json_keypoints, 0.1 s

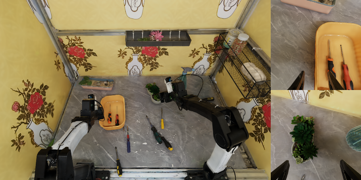R 473 -139 120, 72 24 -65, 32 -95 1, 92. L 344 299 107, 68 0 -74, 12 -99 11, 42. Camera -124 54 882, 64 1 -77, 0 -100 -2
{"right": {"points": [386.6, -167.8, 197.7, 455.4, -86.0, 119.6, 491.6, -191.7, 120.6]}, "left": {"points": [263.2, 299.5, 195.2, 348.0, 268.7, 110.2, 340.7, 330.1, 103.4]}}

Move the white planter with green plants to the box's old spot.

{"right": {"points": [394.8, -157.1, 200.1, 455.5, -71.8, 119.1, 498.3, -175.1, 119.5]}, "left": {"points": [264.6, 297.8, 199.9, 350.9, 264.5, 117.2, 345.3, 326.5, 110.2]}}
